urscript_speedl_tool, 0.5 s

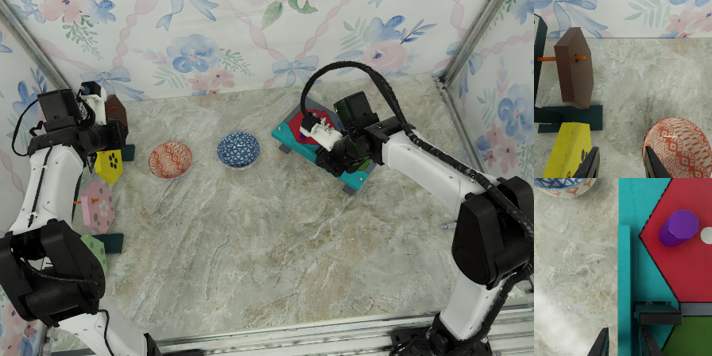R 121 741 441, -38 87 30, 62 0 78, 25. L -377 677 488, 4 73 68, 100 -9 3, 36. Camera 853, -2 88 47, 100 2 0

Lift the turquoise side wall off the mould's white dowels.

speedl(in_tool([0.000, 0.000, 0.000, 0.00, 0.00, 0.00]), a=5) # right
rq_move(188) # right
speedl(in_tool([0.020, -0.091, 0.009, 0.06, 0.13, -0.09]), a=5) # left
rq_move(155) # left
